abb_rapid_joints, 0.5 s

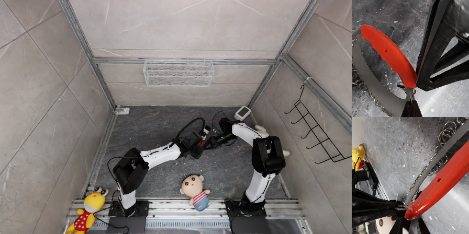R joints 10 111 76 -61 -52 -18, 303 -114 116, -20 77 -60, 32 -53 -79, 17. L joints -52 104 72 -22 3 -14, 285 -72 118, 32 -50 -80, -66 -72 19, 2. Camera -96 75 905, 63 -1 -78, 0 -100 1
T_ROB_R: MoveAbsJ [10.1,110.8,75.9,-61.2,-52.4,-17.8], vmax, fine, tool0;
T_ROB_R: g_MoveTo 16.5;
T_ROB_L: MoveAbsJ [-51.8,104.4,72.3,-21.5,3.1,-13.6], vmax, fine, tool0;
T_ROB_L: g_MoveTo 1.9;

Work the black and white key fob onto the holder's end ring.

T_ROB_R: MoveAbsJ [7.7,108.0,72.3,-58.2,-52.7,-15.9], vmax, fine, tool0;
T_ROB_R: g_MoveTo 16.8;
T_ROB_L: MoveAbsJ [-51.6,106.5,75.0,-22.0,4.9,-10.1], vmax, fine, tool0;
T_ROB_L: g_MoveTo 0.4;
